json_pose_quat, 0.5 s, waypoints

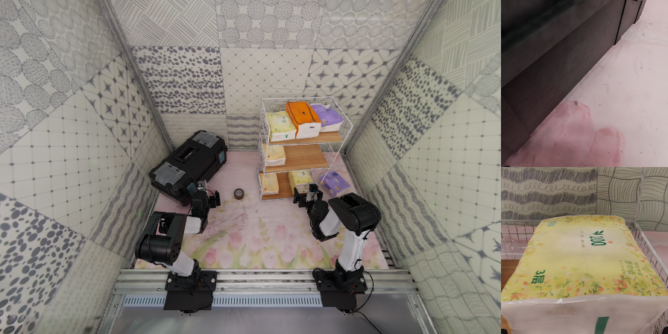R 395 -214 83, 99 10 -12, 10 -100 1, 92. L 378 289 62, 88 7 -47, 9 -100 3, 93. Camera -119 76 892, 63 -1 -77, 0 -100 1
{"right": {"position": [0.395, -0.214, 0.083], "rotation": [0.029, -0.748, -0.040, -0.662], "gripper": 0.092}, "left": {"position": [0.378, 0.289, 0.062], "rotation": [0.010, -0.857, -0.047, -0.514], "gripper": 0.093}}

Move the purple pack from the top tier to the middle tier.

{"right": {"position": [0.322, -0.223, 0.092], "rotation": [0.027, -0.785, -0.022, -0.619], "gripper": 0.093}, "left": {"rotation": [0.010, -0.856, -0.047, -0.514]}}
